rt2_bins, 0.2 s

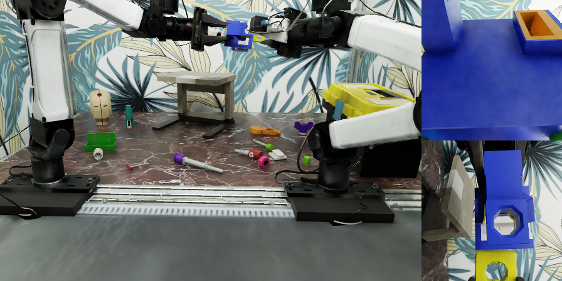R 211 -174 326, 79 61 -10, 20 -11 97, 28. L 236 -84 337, -23 -97 -4, 18 -8 98, 26. Camera -658 -73 354, 95 4 -32, 4 -100 0

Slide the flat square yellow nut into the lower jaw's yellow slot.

0 128 128 127 129 128 126 186 128 128 128 128 128 128 255
